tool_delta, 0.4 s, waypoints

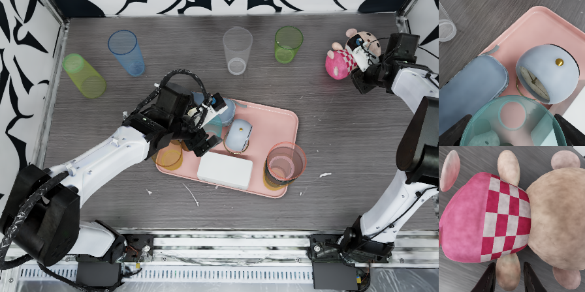R 385 825 493, -8 83 55, 82 -25 51, 28. L -53 775 307, 54 78 31, 49 0 -87, 89. Camera 873, -3 95 31, 100 3 0

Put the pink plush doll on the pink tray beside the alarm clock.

R503495487503497497482 L509506470497492497501
